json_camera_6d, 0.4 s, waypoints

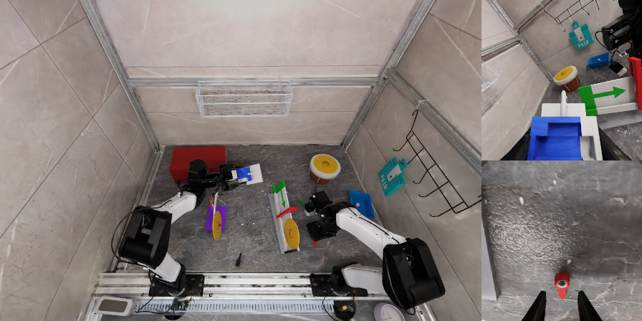R 321 322 850, 0 63 78, 97 -20 16, 33. L 4 60 808, 97 -14 21, 18 97 -15, 56. Camera 901, 0 -64 -77
{"right": {"position": [0.321, 0.322, 0.850], "rotation": [-0.258, -0.750, 0.609, 0.966, -0.199, 0.164], "gripper": 0.033}, "left": {"position": [0.004, 0.060, 0.808], "rotation": [0.186, -0.181, -0.966, 0.179, 0.973, -0.148], "gripper": 0.056}}

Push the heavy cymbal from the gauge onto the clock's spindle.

{"right": {"position": [0.321, 0.313, 0.841], "rotation": [-0.258, -0.758, 0.599, 0.966, -0.198, 0.165], "gripper": 0.034}, "left": {"position": [0.004, 0.060, 0.808], "rotation": [0.187, -0.181, -0.966, 0.179, 0.973, -0.148], "gripper": 0.016}}
